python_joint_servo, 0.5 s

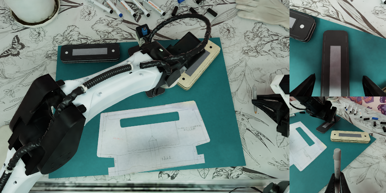R joints -41 83 37 -45 -63 -92, 248 -319 108, 57 68 -47, 77 -64 1, 8. L joints -54 141 116 -50 -33 -67, 394 -65 43, 57 14 -81, 30 -95 4, 77. Camera 23 -24 712, 39 -3 -92, -7 -100 0
right.servo_j([-0.719, 1.450, 0.641, -0.785, -1.092, -1.609])
right.gripper.move(0.008)
left.servo_j([-0.939, 2.456, 2.031, -0.865, -0.578, -1.162])
left.gripper.move(0.077)

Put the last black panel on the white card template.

right.gripper.move(0.000)
left.servo_j([-0.937, 2.494, 2.021, -0.855, -0.577, -1.161])
left.gripper.move(0.078)
